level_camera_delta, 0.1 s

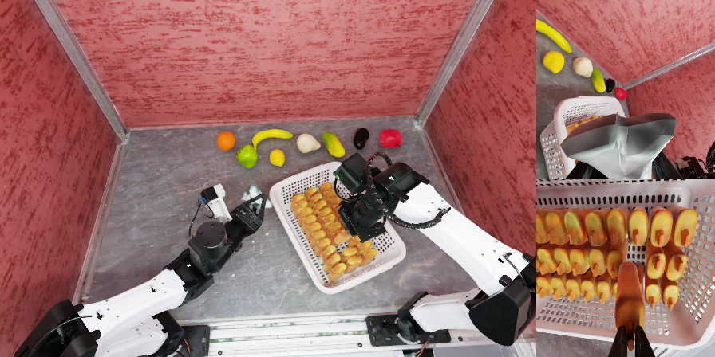R 192 712 325, -11 99 8, 41 12 -90, 5. L -38 666 382, 52 9 85, 45 -87 -19, 41. Camera 890, -1 83 56, 100 2 0

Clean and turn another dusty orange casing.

R506497497501500498495 L500500500500500500489
